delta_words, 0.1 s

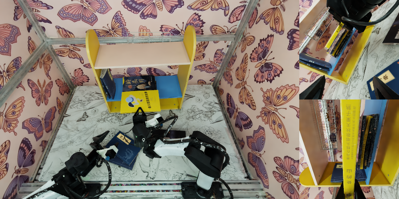R -60 647 464, -5 1 100, 1 100 -1, 12. L -197 696 326, 55 8 83, 48 79 -39, 79. Camera 882, -1 77 64, 100 1 0

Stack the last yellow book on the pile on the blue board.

R left 3 ccw 1 close 12 L right 1 down 19 near 5 tipnear 3 tipleft 1 open 1
